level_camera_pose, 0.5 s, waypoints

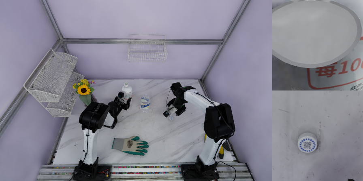R 274 802 477, -2 100 7, -61 -7 79, 58. L -64 789 589, 46 9 88, 89 0 -46, 63. Camera 882, 1 77 64, 100 -1 0
R569701369498600507439493579058 L484697397546509588589500454063

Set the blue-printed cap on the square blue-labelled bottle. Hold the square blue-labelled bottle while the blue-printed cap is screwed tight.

R570703367499600502439498579058 L484698397546510588589500454022
